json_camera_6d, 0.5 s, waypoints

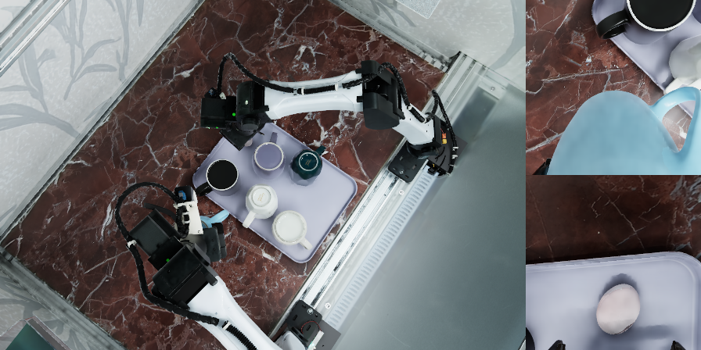R -53 -115 1009, -12 7 99, 66 -74 13, 60. L -135 125 817, -2 -13 99, 99 -14 1, 75. Camera 1040, -1 -20 -98
{"right": {"position": [-0.053, -0.115, 1.009], "rotation": [-0.738, -0.673, -0.043, 0.664, -0.736, 0.133], "gripper": 0.060}, "left": {"position": [-0.135, 0.125, 0.817], "rotation": [-0.135, -0.982, -0.131, 0.991, -0.137, 0.006], "gripper": 0.075}}

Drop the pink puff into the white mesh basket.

{"right": {"position": [-0.057, -0.106, 1.049], "rotation": [-0.737, -0.674, -0.046, 0.663, -0.734, 0.147], "gripper": 0.060}, "left": {"position": [-0.135, 0.125, 0.817], "rotation": [-0.135, -0.982, -0.129, 0.991, -0.137, 0.004], "gripper": 0.058}}
